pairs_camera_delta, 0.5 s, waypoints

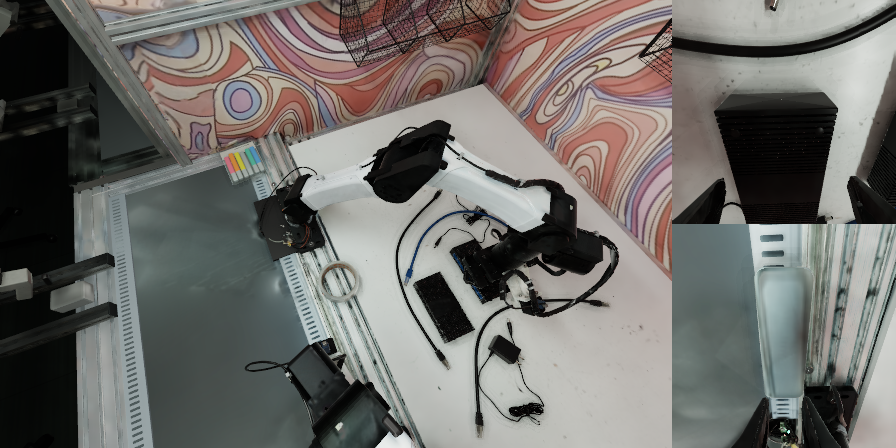R 20 327 535, 1 49 87, 94 -30 16, 25. L 335 107 699, -2 46 89, -93 32 -19, 88. Camera 710, 0 -47 -88

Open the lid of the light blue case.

R: grip=-2 | L: position x=-45 y=-82 z=-1 rotation rx=-0.8 ry=+1.5 rz=-6.0 grip=+2
